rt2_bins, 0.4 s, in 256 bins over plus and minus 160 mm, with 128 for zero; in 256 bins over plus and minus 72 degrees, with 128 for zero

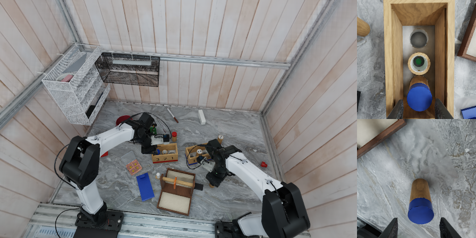R 200 -202 84, -1 0 -100, 79 -62 -1, 47. L 329 106 88, 8 -38 -92, -98 -20 -1, 37. Camera -106 -41 880, 64 4 -77, 9 -100 2

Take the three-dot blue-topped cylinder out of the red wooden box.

0 128 128 119 128 128 128 122 128 128 128 128 128 128 156
